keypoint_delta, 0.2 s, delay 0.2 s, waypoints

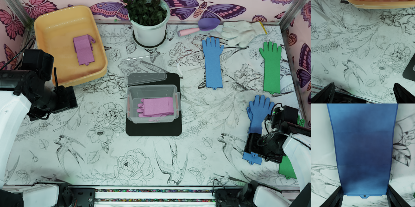R 365 836 156, 0 100 2, 94 0 -34, 66. L -299 690 265, -5 99 15, 94 0 34, 91. Camera 864, 1 93 38, 100 -1 0

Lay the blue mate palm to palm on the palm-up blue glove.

R497503492513501489484501501 L500500500504501502495500499
